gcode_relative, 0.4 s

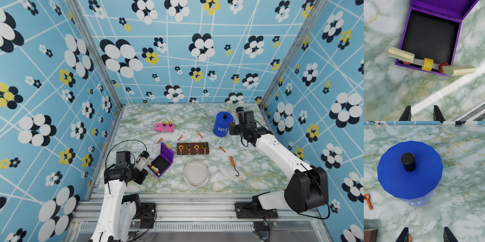R 397 -235 188, 71 1 -70, 1 -100 0, 36. L 165 268 91, 37 -30 -88, -49 -87 9, 24. Camera -116 65 884, 62 0 -78, 0 -100 -1

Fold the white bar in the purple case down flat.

T1 G91 G1 X0.0 Y0.0 Z0.0 A0.0 B0.0 C0.0 S37.3
T2 G91 G1 X0.5 Y3.6 Z-5.9 A-0.8 B-5.9 C-4.4 S24.8
